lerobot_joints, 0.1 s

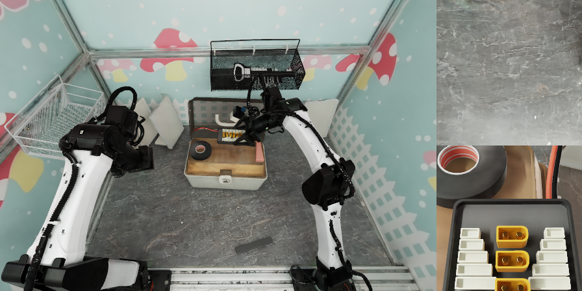R joints 17 132 140 -71 -46 -59, 453 -30 236, 7 78 -62, 100 -5 5, 69. L joints -6 83 100 -86 -5 -15, 288 293 276, 34 6 -94, 19 -98 1, 68. Camera -55 44 795, 63 0 -77, -1 -100 0
{"right_j1.pos": 17.2, "right_j2.pos": 132.0, "right_j3.pos": 139.8, "right_j4.pos": -71.3, "right_j5.pos": -45.7, "right_j6.pos": -59.4, "right_grip.pos": 74, "left_j1.pos": -5.7, "left_j2.pos": 83.0, "left_j3.pos": 99.6, "left_j4.pos": -86.0, "left_j5.pos": -4.9, "left_j6.pos": -14.7, "left_grip.pos": 72}

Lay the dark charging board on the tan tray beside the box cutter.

{"right_j1.pos": 17.1, "right_j2.pos": 134.4, "right_j3.pos": 137.6, "right_j4.pos": -71.6, "right_j5.pos": -44.9, "right_j6.pos": -60.1, "right_grip.pos": 30, "left_j1.pos": -5.7, "left_j2.pos": 83.0, "left_j3.pos": 99.6, "left_j4.pos": -86.0, "left_j5.pos": -4.9, "left_j6.pos": -14.7, "left_grip.pos": 73}
